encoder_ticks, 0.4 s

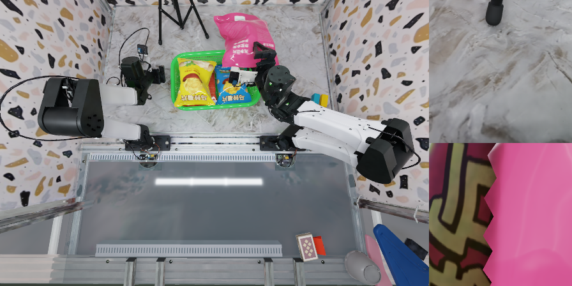R joints 44 54 19 26 28 -80, 282 -136 197, 95 27 -14, 16 -5 99, 86. L joints -4 82 16 36 -1 5, 347 284 54, 87 -4 -50, -8 -99 -7, 87. Camera -122 0 693, 18 0 -98, 0 -100 0
2553,2665,2264,2340,2368,1141,86,2006,2981,2233,2453,2042,2103,87

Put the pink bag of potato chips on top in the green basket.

2679,2666,2310,2177,2501,1220,83,2006,2981,2233,2453,2042,2103,87
